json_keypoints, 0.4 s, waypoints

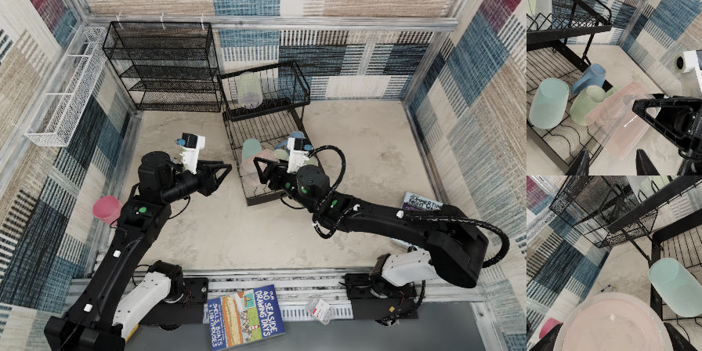R 293 20 242, 77 61 -17, 38 -66 -65, 71. L 256 136 281, 59 -75 -29, -60 -66 46, 36. Camera -156 28 920, 51 0 -86, -2 -100 -2
{"right": {"points": [200.4, -54.0, 262.5, 275.6, 49.6, 271.8, 310.1, -10.1, 212.4]}, "left": {"points": [184.3, 225.8, 315.9, 239.0, 117.7, 293.5, 272.3, 154.3, 267.6]}}

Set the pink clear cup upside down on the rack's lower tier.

{"right": {"points": [211.5, -25.5, 245.1, 295.7, 56.6, 210.6, 316.4, 13.7, 195.3]}, "left": {"points": [180.1, 234.3, 332.1, 238.8, 136.0, 286.2, 272.9, 178.8, 272.8]}}
